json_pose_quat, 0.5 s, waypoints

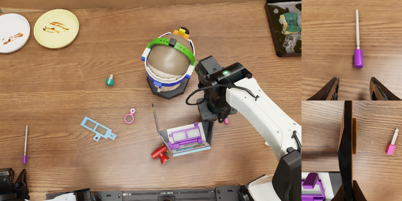R 245 -144 109, -8 -2 -100, 17 -99 0, 5. L 96 493 34, 84 9 -54, 8 -100 -5, 34. Camera 36 34 888, 33 1 -94, -3 -100 -3
{"right": {"position": [0.245, -0.144, 0.109], "rotation": [0.005, 0.995, 0.086, -0.040], "gripper": 0.005}, "left": {"position": [0.096, 0.493, 0.034], "rotation": [0.040, -0.876, -0.025, -0.480], "gripper": 0.034}}

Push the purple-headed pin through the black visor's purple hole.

{"right": {"gripper": 0.000}, "left": {"position": [0.130, 0.490, 0.017], "rotation": [0.022, -0.873, -0.036, -0.487], "gripper": 0.035}}
